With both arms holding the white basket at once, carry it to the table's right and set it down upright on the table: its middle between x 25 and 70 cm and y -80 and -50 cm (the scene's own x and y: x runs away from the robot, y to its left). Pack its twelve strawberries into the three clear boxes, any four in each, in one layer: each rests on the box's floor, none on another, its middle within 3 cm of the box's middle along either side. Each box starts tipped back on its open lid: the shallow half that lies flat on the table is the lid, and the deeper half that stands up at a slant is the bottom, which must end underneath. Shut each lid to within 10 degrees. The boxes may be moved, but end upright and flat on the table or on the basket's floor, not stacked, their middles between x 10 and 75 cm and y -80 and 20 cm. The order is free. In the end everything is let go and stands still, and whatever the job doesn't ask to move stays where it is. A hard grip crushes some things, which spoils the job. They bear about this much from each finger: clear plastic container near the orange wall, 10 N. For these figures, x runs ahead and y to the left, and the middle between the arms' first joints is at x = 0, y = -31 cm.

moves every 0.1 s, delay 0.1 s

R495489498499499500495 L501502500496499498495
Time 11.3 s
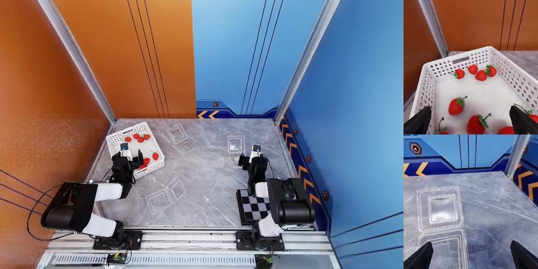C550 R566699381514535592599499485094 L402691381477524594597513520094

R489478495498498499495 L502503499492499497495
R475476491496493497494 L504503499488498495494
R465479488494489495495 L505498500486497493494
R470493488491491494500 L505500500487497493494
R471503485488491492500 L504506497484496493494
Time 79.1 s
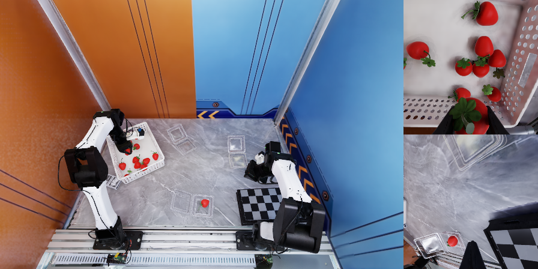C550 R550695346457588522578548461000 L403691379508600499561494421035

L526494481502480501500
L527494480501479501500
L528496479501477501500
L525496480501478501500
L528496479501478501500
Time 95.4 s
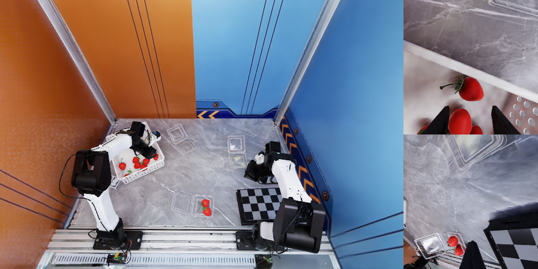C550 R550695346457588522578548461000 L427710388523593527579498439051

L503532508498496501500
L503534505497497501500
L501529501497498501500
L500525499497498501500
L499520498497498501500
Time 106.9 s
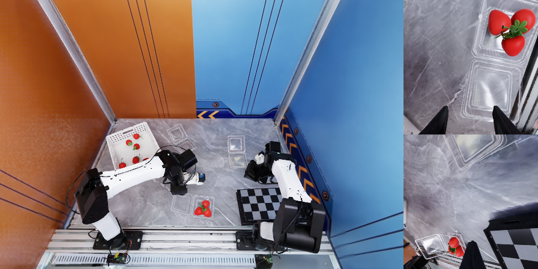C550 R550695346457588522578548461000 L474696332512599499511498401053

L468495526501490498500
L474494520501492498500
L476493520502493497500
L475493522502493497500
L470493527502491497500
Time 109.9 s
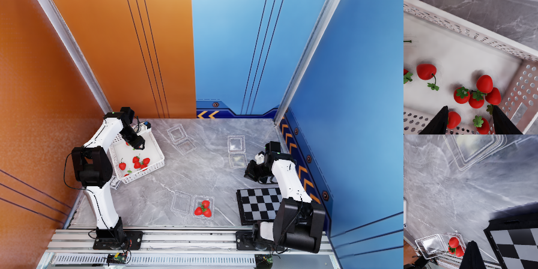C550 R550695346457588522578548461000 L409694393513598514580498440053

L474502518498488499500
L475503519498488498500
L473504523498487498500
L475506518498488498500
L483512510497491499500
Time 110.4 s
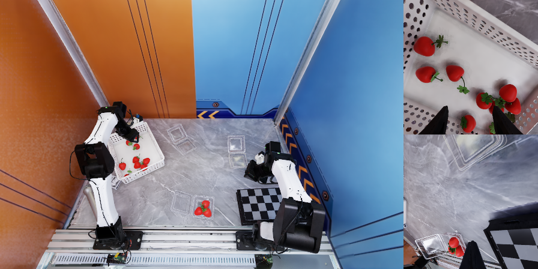C550 R550695346457588522578548461000 L399695404511598516588498452053

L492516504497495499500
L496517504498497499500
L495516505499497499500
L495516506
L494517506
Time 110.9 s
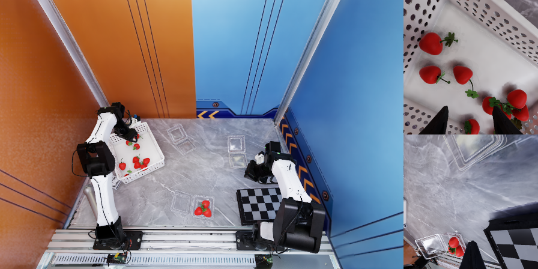C550 R550695346457588522578548461000 L397698405512598515589496455053

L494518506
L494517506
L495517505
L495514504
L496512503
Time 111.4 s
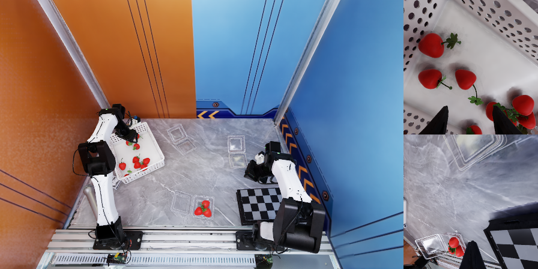C550 R550695346457588522578548461000 L396702406512598514590496456053

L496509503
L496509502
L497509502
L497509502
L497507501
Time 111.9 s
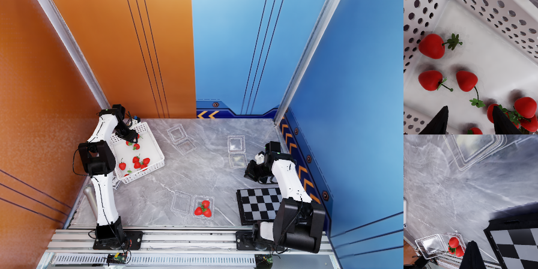C550 R550695346457588522578548461000 L396703406512598515590496456053

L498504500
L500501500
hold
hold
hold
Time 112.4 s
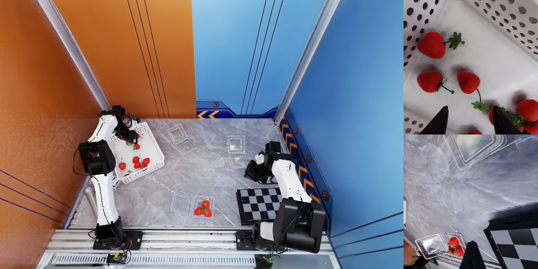C550 R550695346457588522578548461000 L395704407512598514590495457053

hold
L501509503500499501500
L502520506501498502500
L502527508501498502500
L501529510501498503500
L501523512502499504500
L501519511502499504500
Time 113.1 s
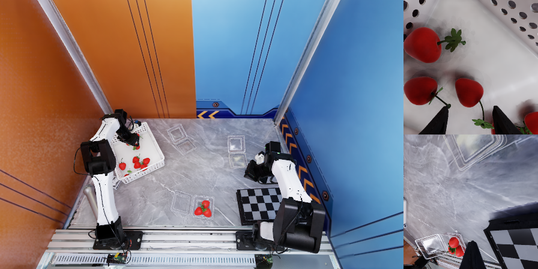C550 R550695346457588522578548461000 L395714408512598514591495460053

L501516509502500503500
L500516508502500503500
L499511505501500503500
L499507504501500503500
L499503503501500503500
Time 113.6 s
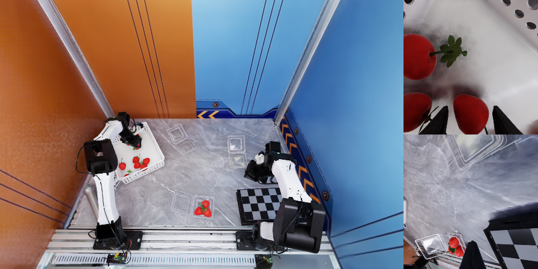C550 R550695346457588522578548461000 L396719410511598515592496460053

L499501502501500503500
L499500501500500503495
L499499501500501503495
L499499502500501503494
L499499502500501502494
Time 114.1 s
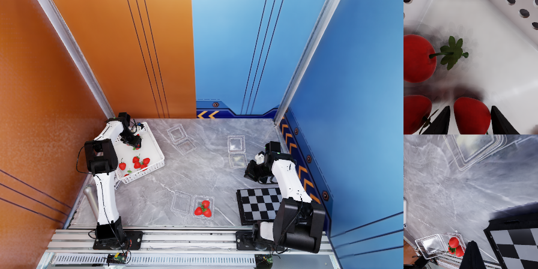C550 R550695346457588522578548461000 L396719410510598515592497460047

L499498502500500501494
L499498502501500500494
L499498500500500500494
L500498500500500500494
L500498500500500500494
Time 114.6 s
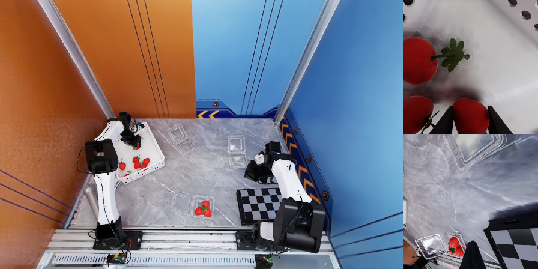C550 R550695346457588522578548461000 L396719410509598515592498460039

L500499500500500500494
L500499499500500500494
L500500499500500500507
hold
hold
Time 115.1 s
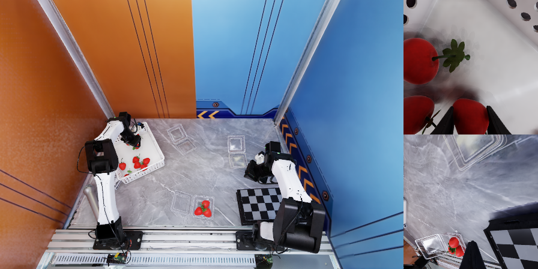C550 R550695346457588522578548461000 L396719410508598516592499460037

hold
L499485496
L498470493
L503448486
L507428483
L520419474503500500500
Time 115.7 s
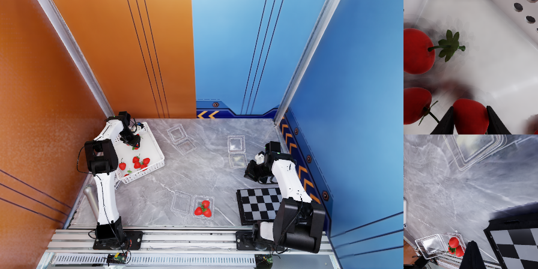C550 R550695346457588522578548461000 L396714407509599512592496460037

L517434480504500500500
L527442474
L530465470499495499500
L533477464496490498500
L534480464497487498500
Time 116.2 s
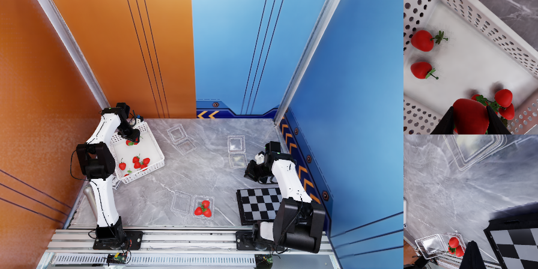C550 R550695346457588522578548461000 L406695398509599513592497461037

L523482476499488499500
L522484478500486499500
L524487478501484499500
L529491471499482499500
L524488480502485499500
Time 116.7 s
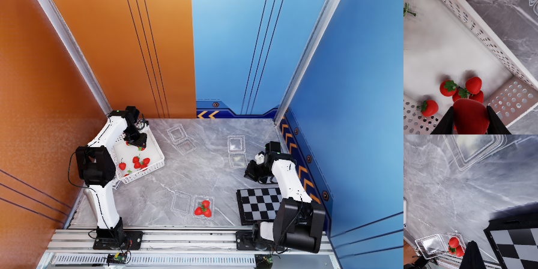C550 R550695346457588522578548461000 L418693386508599507596494474037

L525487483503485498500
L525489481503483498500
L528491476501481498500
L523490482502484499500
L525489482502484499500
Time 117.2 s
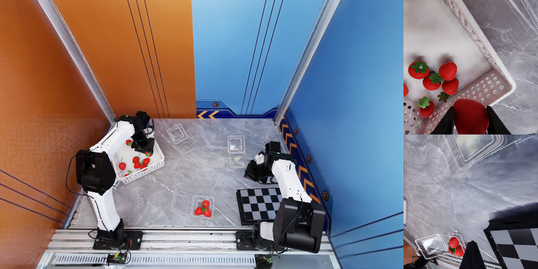C550 R550695346457588522578548461000 L431692377508600506599493489037

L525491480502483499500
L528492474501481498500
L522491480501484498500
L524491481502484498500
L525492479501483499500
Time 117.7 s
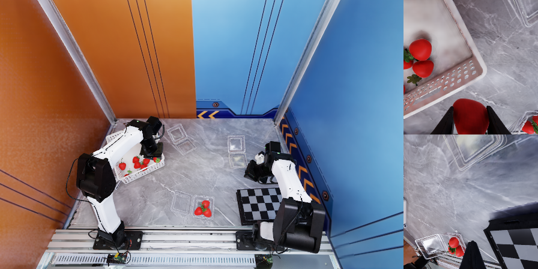C550 R550695346457588522578548461000 L442692369507600505600492505037

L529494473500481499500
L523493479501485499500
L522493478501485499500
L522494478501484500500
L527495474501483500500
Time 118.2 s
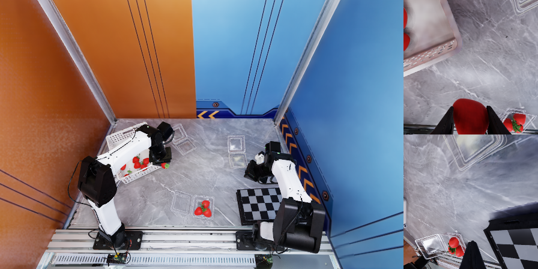C550 R550695346457588522578548461000 L453692360506600503598493521037

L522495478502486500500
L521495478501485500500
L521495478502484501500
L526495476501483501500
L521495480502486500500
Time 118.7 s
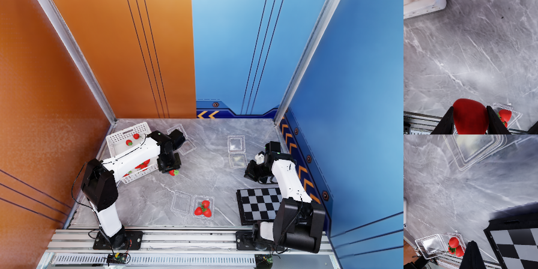C550 R550695346457588522578548461000 L466693349505600503594495533037

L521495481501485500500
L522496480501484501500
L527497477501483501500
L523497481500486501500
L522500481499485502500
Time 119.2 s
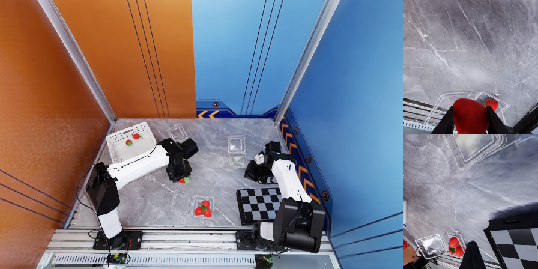C550 R550695346457588522578548461000 L478692339506600503589493545037

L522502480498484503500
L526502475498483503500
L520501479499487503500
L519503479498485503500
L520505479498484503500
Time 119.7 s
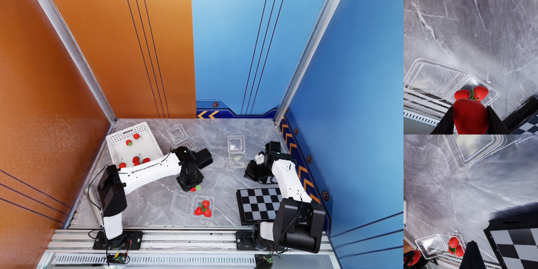C550 R550695346457588522578548461000 L489693331504600502582495556037

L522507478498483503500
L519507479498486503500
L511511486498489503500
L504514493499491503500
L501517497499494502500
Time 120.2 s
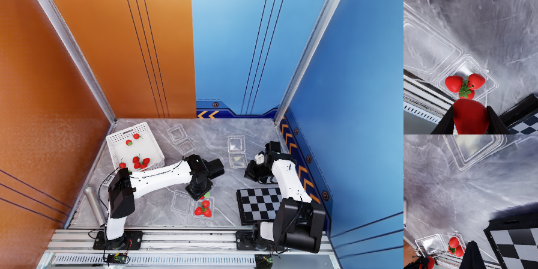C550 R550695346457588522578548461000 L497697324502600501574498567037

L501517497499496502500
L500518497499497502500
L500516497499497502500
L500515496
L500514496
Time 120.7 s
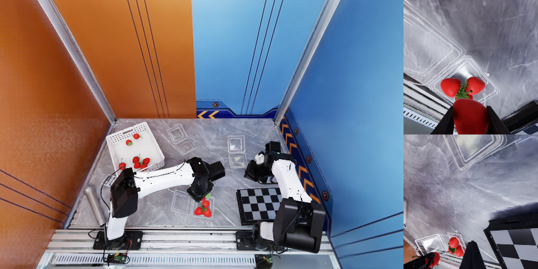C550 R550695346457588522578548461000 L498701324502600501572498570037

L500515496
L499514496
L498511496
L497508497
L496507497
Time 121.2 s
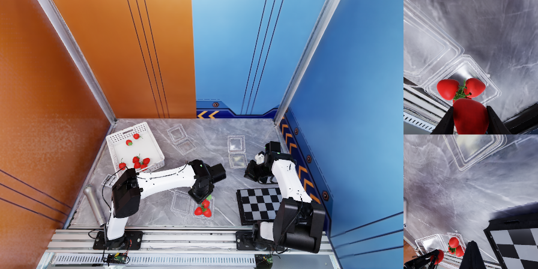C550 R550695346457588522578548461000 L499703323503600501572497570037

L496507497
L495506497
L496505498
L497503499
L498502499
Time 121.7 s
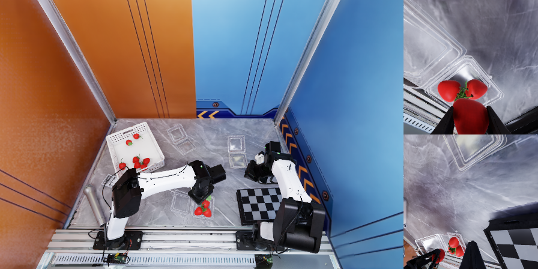C550 R550695346457588522578548461000 L498705323501600501571499570037

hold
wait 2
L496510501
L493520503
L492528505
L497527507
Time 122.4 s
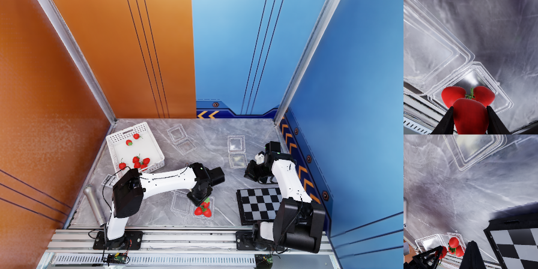C550 R550695346457588522578548461000 L495711321497600499571503571037

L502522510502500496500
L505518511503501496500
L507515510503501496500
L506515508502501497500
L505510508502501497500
